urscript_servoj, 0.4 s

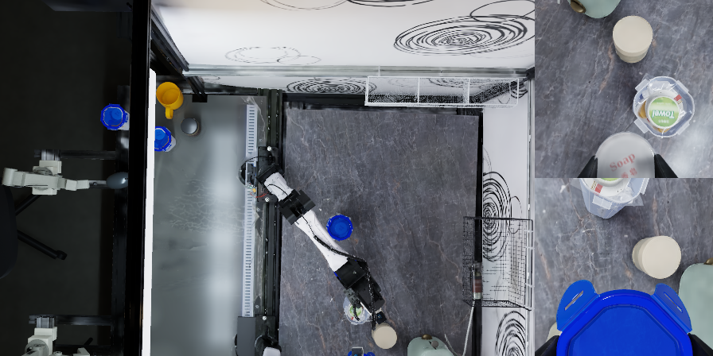R joints -12 92 96 -85 -19 -107, 315 -313 232, 21 30 -93, 97 8 24, 85. L joints -49 115 118 -58 1 6, 328 -92 234, 33 -46 -83, -83 -56 -2, 40. Camera 23 256 2016, -1 2 -100, 100 2 -1
servoj([-0.2042, 1.6131, 1.6686, -1.4753, -0.3365, -1.8753]) # right
rq_move(25) # right
servoj([-0.8634, 2.0130, 2.0528, -1.0043, 0.0246, 0.1037]) # left
rq_move(147) # left

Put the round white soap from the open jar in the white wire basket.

servoj([-0.0483, 1.6625, 1.6820, -1.4685, -0.3347, -1.8711]) # right
rq_move(40) # right
servoj([-0.7822, 1.8339, 1.9714, -1.0820, -0.0184, 0.0471]) # left
rq_move(165) # left
